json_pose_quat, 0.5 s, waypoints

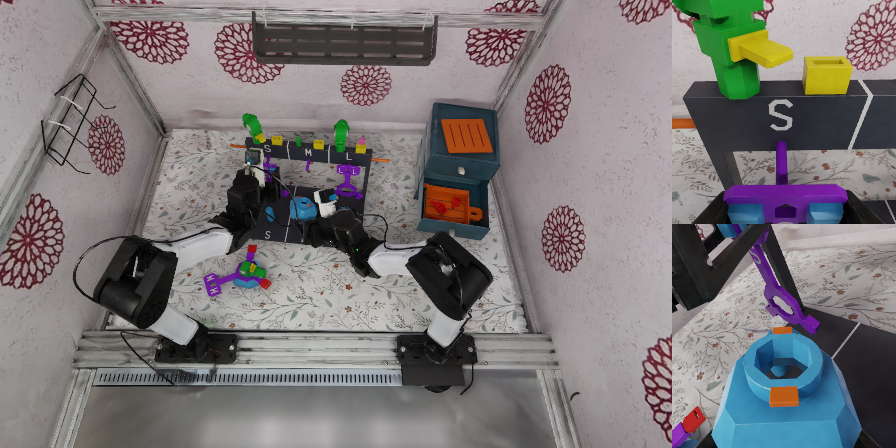R 325 32 127, 63 69 -36, 58 -72 -38, 65. L 434 147 197, 96 -12 -25, -12 -99 0, 64. Camera -150 -33 972, 48 -1 -88, 0 -100 2
{"right": {"position": [0.325, 0.032, 0.127], "rotation": [0.331, -0.806, -0.170, -0.460], "gripper": 0.065}, "left": {"position": [0.434, 0.147, 0.197], "rotation": [0.038, 0.788, -0.049, 0.612], "gripper": 0.064}}

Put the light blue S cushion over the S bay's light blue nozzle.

{"right": {"position": [0.326, 0.033, 0.128], "rotation": [0.331, -0.804, -0.167, -0.464], "gripper": 0.024}, "left": {"position": [0.456, 0.147, 0.193], "rotation": [0.035, 0.789, -0.047, 0.612], "gripper": 0.022}}
